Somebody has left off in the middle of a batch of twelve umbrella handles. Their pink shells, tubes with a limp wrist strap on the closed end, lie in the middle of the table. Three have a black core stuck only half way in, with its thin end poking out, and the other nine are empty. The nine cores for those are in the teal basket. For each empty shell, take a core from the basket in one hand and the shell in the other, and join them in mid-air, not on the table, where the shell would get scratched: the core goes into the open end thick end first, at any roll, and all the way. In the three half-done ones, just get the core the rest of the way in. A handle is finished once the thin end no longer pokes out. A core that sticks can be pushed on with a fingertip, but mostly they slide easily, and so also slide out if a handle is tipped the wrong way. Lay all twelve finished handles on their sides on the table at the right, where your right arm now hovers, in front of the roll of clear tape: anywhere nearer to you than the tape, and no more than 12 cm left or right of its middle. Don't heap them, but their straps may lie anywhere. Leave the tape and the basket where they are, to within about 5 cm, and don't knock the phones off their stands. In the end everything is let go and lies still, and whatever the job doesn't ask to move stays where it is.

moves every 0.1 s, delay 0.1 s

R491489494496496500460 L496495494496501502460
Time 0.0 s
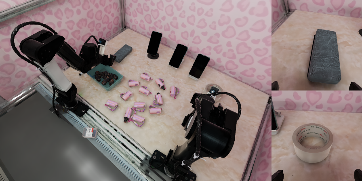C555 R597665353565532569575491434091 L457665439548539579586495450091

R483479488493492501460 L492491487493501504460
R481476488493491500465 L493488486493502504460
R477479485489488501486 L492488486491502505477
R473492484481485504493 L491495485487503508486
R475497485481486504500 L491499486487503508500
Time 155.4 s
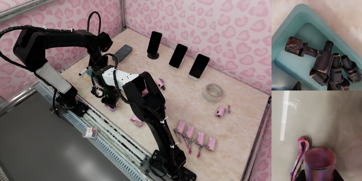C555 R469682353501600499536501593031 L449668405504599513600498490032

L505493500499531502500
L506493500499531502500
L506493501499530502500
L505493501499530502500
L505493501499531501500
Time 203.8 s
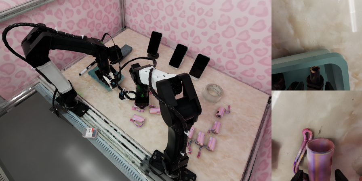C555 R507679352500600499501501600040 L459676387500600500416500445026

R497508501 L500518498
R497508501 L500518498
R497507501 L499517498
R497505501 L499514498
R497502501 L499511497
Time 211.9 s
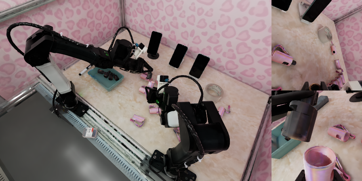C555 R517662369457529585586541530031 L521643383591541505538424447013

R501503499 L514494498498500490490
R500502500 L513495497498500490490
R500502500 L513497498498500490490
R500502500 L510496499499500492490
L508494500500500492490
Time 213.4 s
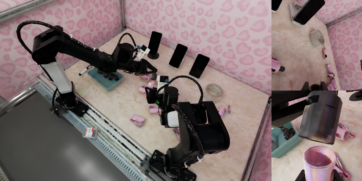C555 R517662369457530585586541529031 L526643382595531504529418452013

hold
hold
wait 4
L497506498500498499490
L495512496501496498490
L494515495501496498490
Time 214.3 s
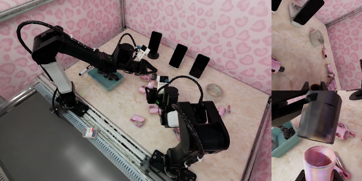C555 R517662369457530585586541529031 L526644381595531504529418451013

L495513497501496497490
L497507502500497496490
R500497501 L496509503499498497490
R500496501 L496511504
R500496501 L495513505
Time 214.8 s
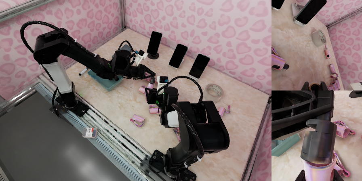C555 R517663368457532584586542529031 L524649380596528508528418450013

R501496502 L496511505501500501490
R501495502 L496511504504502502490
R500495502 L496509503510504502490
R499495501 L496508501515505503490
R499495501 L497507500520506504490
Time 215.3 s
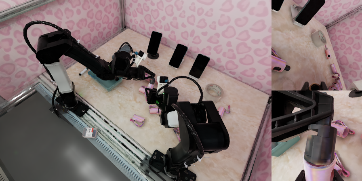C555 R517664368457532585586542528031 L524649379596526507525421445013

R500496501 L497507498524507505490
R501496501 L497506495526507505490
R500496501 L497507494527507505490
R500496501 L496508494524505505490
R499496501 L496508494521504505490
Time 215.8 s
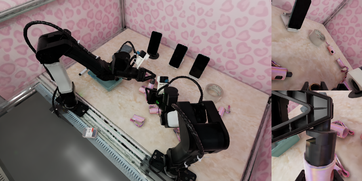C555 R517663369458532585587542528031 L525648377597524504518440422013

R500497501 L495508494518503505490
R499497500 L495507497513502505490
R499498500 L495507496510501504490
R498499499 L495507496507501504490
L495506496505500504490
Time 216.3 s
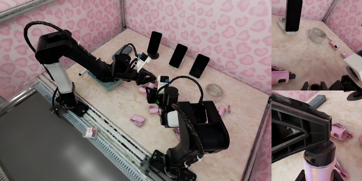C555 R518662369459530586587541528031 L525649374597525504515456412013

R498502498 L496504499503499503490
R498503498 L496502500
R498503498 L496502501
R498503498 L496502501
R498503498 L496502501
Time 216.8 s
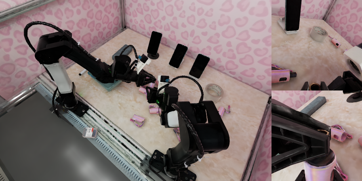C555 R518662369459529586587541528031 L525650373597526505515459410013

R498503498 L496502501
R499502498 L497501501
R500502499 L498501501
R500502499 L498501501
R501502500 L499500502
L499500502
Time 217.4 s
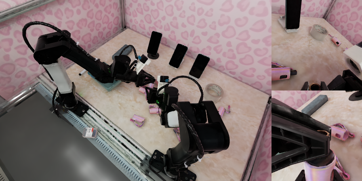C555 R517662369457530585586542529031 L524650373596527504516459410013

R502501500 L500500502
R502501500
R502501500
R502501501
R502501501
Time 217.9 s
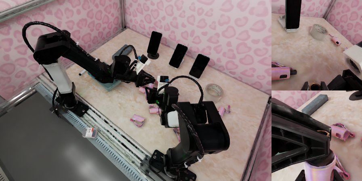C555 R517662369457530585586542529031 L524650373596527504516459410013

R502501501
R502501501
hold
L500499500500500500516
L500499500500500500516
L493491503500500500514
L486480503
R507500488499501499490 L474475506500501501500
R514499475498502499490 L466476508501500504500
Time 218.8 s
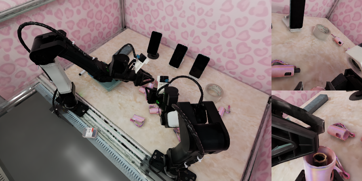C555 R517662369457530585586541529031 L521648375596528508519460410028

R513500475498502499490 L474490503500501505500
R521504474493505497490 L475505502499501510500
R525510475487507495490 L475517503498501515500
R527514473484507495490 L474517505498500515500
R531517471481509494490 L472513506498499515500
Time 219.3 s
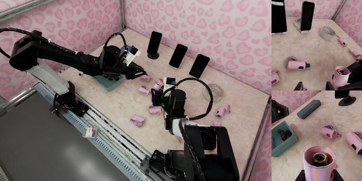C555 R527655361466531589591537522031 L509642380592536514528463411028

R534524471476511494490 L471513507498499516500
R526523478479509496490 L478511505498500513500
R527516479479509495490 L478508507498499513500
R530516478477510495490 L477504508497498513500
R536512475475513494490 L474501511496497515500
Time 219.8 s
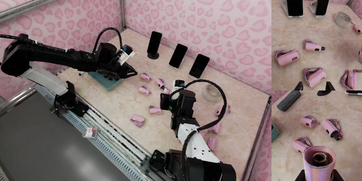C555 R539659354480551584594533502031 L498648384583553518539467414028

R538509473475513493490 L472500512495497515500
R536512471473512494490 L471503511493497516500
R536514469471512495490 L469507509492497517500
R535514468470511497490 L469508507490497516500
R535514468470511498490 L470506506489498515500
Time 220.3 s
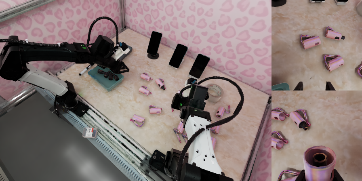C555 R553657348498569572595523480031 L487649391570568522553472420028

R535513466470510500490 L471505506487498514500
R534511466470509500490 L472505505486498513500
R534509466473509500490 L474507503485499512500
R534508466477508500490 L475508501485500511500
R527508468482506501490 L481506499486501508500
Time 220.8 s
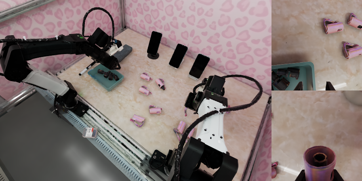C555 R570657340510587548591511460031 L474652397554582519565474429028

R527509469483505502490 L483503499487501506500
R528509471483504503490 L484502500487501505500
R531509473483504503490 L484501501487500504500
R526521476483504505490 L484501502486499503500
R518533478482503507490 L482502502485499503500
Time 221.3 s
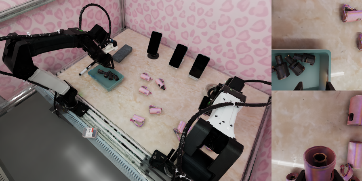C555 R585659331515594531587503450031 L465655400544589511572473436028

R511538481483502508490 L484501502485499502500
R504540486484501509490 L480502504483499501500
R501538491486501508490 L477503505482498501500
R499532494488501507490 L474505506481498500500
R499526495490501506490 L477506503482499499500
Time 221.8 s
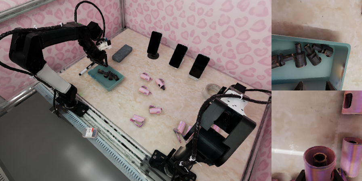C555 R589673326506599512585501448031 L454658406536593500579469448028

R499518495492501504490 L482505501484500497500
R498511496495501503490 L493501497488501496500
R497509496495501503490 L499502496490501495500
R496508496495501504490 L503504496492501495500
R495510496495501504490 L503506498492500495500
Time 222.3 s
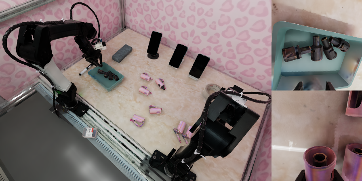C555 R590678326505600507585500448031 L446662408534593489582465454028

R494509495495501504490 L503507498492499495500
R494509495495501504490 L503507497492499495500
R493509495495501504490 L503507496492498495500
R493509495494501505490 L503508496492498495500
R493509495495501505490 L503509496491498495500
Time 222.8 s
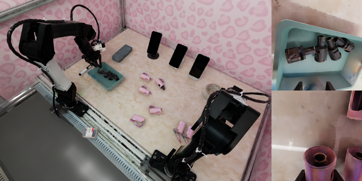C555 R590680326504600506585500448031 L444665409534593485582463457028

R493507495495501504490 L504507495492499495500
R492506494495501504490 L505504495493499495500
R492505494496501504490 L506501494495500495500
R492505495496501504490 L506500494495500495500
R492505495496501504490 L506500494495500495500
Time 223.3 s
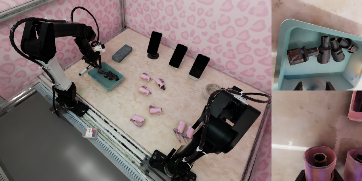C555 R591681326504600505585500448031 L444667409535592483582462458028

R492505495496501504490 L506500494495499495500
R492505495496501504490 L505500495495499496500
R494503495497501503490 L504501496496499497500
R496501496498501502490 L502500497497500498500
R498500498 L501499498
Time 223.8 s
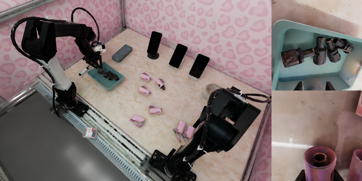C555 R589682325501600502585500447031 L445667409539590481581456460028

hold
hold
hold
hold
hold
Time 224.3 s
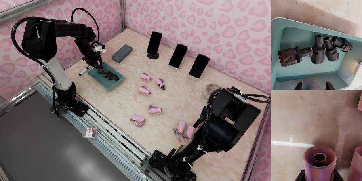C555 R589682325500600502585501447031 L445667408539590479581456461028

hold
hold
R501498500500499500514
R501496500500500500509
R500479500500499500508
R498463499
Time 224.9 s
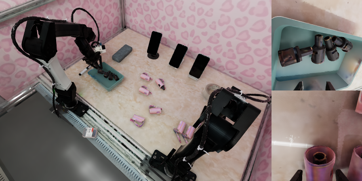C555 R589681325500600502585501447040 L445667408539590479581455461028

R487454499500491500500
R474451498500483500500
R459464496499477500500
R453478494498474501500
R454491493497474501500
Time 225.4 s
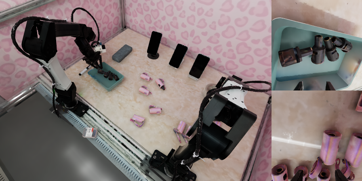C555 R583666328502600504592500460040 L445666408539590479580456461028

R455500491497474502500
R458503491497474501500
R460502493498474501500
R462501494499474500500
R464501494499474500500
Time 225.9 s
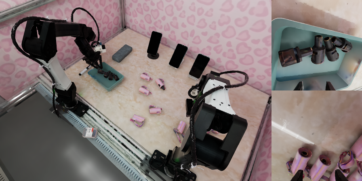C555 R564665329500600502600500496040 L445666408539590479580456461028

R465502493499474500500
R466503494499474500500
R467503494499475500500
R467503494499475500500
R467502493499475500500
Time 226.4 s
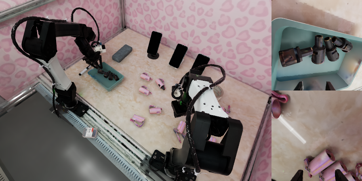C555 R551665330499600501597500526040 L445667408539590479581456461028

R467502493499475500500
R468502493499475500500
R468503493499475500500
R468503493499475500500
R467504494499474500500
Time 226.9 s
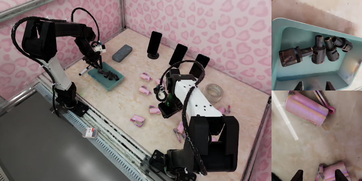C555 R537665331499600501583500556040 L445667408539590479581456461028

R466504495499474499500
R465505497499475499500
R464504499499476500500
R466502502500478500500
R473500504501483501500
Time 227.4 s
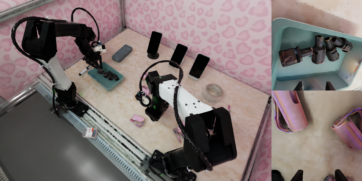C555 R522667329500600498560502580040 L445667408539590479581456461028

R477499504502486501500
R481500503501489501500
R483500503501490500500
R485500503501492500500
R488500502501493500500
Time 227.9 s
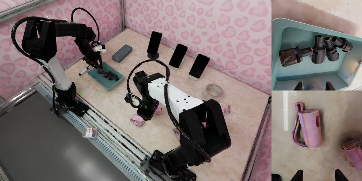C555 R513667330501600499546501589040 L445667408539590479581456461028

R490500502501494501500
R491500502501495501500
R491500502501495501500
R490500502501494501500
R492499502501495501500
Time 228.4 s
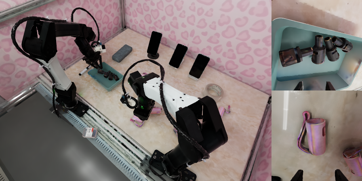C555 R508667330501600499541501591040 L445667408539590479581456461028

R496499502501496501500
R498499502
hold
hold
R494510503 L510506510
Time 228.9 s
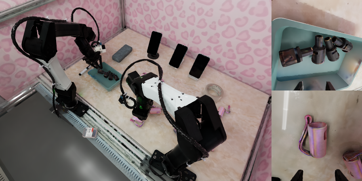C555 R508667330501600499539501592040 L445667408539590479581456461028

R490519504 L520510518501500500500
R491519503 L519510518
R495522500 L519514513
R499522498499500500500 L516516509
R501523497 L517519508
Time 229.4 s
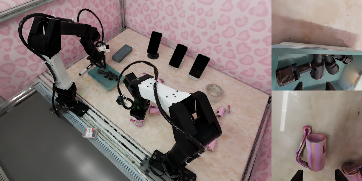C555 R505672332500600500536500593040 L450670413539590479580456459028

R501518496 L513515505
R501515496 L509514501
R501514496 L507513499
R502515495 L506515495
R503515494 L506516494
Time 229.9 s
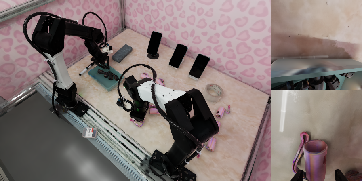C555 R504677333500600501536500593040 L454675415539590481580456459028

R503514495 L505515494
R503513495 L505514494
R503514494 L504514494
R503513494 L503513493
R503511494 L502510494
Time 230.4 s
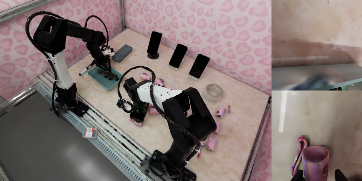C555 R504680333500600501536500593040 L456678414539590481580456459028

R503508494 L502508495
R503507493 L501506495
R504507493 L501506495
R504507493 L501506495
R503505494 L501506495
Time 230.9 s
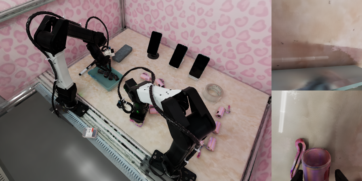C555 R504681332500600500536500593040 L456679414539590481580456459028

R502503496 L500505495
R501501498 L500503497
L500501498
hold
hold
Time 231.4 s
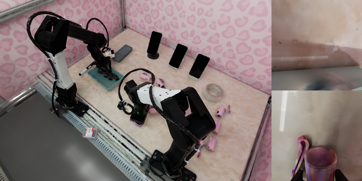C555 R505682331501600499536501593040 L457681413539590480581456461028

hold
hold
R500500500500500500461 L500500499500500500472
R499500500500500500461 L500500499500500500472
R499500500500500500470 L500500499500500500487
R500500500500500500470 L498500500500500501487
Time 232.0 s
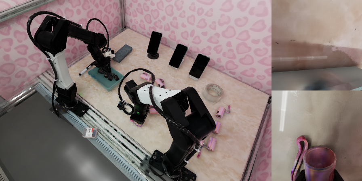C555 R505682331501600499536500593031 L457681413540590480581456461013

R500500500500500500470 L498500500500500501487
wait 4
R500483500 L496489502
R500465500 L494477503
R499456502504506505490 L493462503502500500490
R499452505509512510490 L495448505505501499490
R502459505511516513490 L504442503509500496490
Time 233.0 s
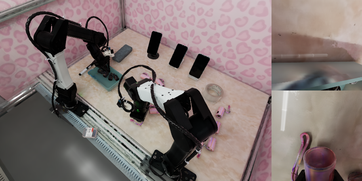C555 R504676332499600500538500592031 L456676413537590479582457461013

R503466506511518513490 L512445497510500495490
R503479504507514510490 L512461494507500496490
R503485506506514510490 L522469489507499496490
R503485511508515512490 L530473489508498494490
R502486512509513511490 L528476492508497494490
